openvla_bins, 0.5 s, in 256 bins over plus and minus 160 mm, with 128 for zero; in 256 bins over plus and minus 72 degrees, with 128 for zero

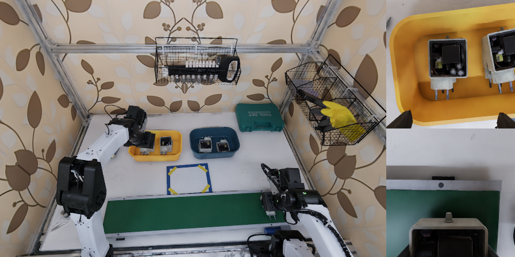R 308 291 800, -4 36 93, 100 -3 6, 59. L -226 66 913, 3 29 96, 100 8 -5, 81. Camera 867, 2 -65 -76

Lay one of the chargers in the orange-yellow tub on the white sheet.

128 128 128 129 128 128 50 127 132 133 127 128 128 218
